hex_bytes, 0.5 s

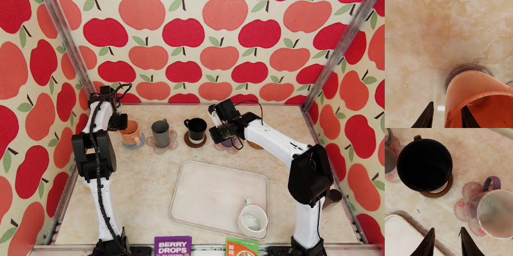R 118 744 566, -23 85 47, 88 -2 47, 35. L -314 800 636, -1 96 28, 100 -2 9, 34. Camera 879, 2 78 63, 100 -2 0

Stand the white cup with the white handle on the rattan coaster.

20E7D541280F6587F39FC7807EF43A80982D7D26C0
